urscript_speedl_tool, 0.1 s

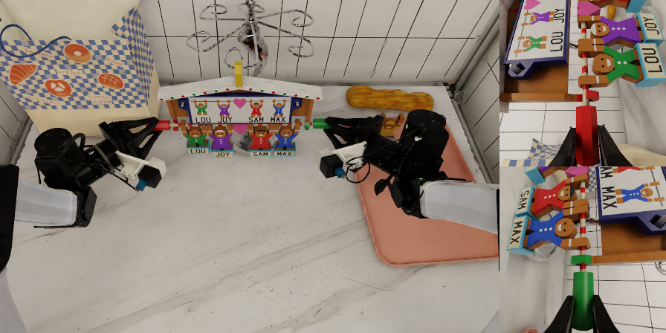R 167 560 472, -69 19 70, 0 -96 26, 20. L -189 568 474, 73 2 69, 2 100 -5, 20. Camera 714, 1 83 56, 100 -1 0

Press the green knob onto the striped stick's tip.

speedl(in_tool([0.004, 0.000, 0.003, 0.00, -0.03, 0.01]), a=5) # right
rq_move(255) # right
speedl(in_tool([0.000, 0.000, 0.000, 0.00, 0.00, 0.00]), a=5) # left
rq_move(255) # left
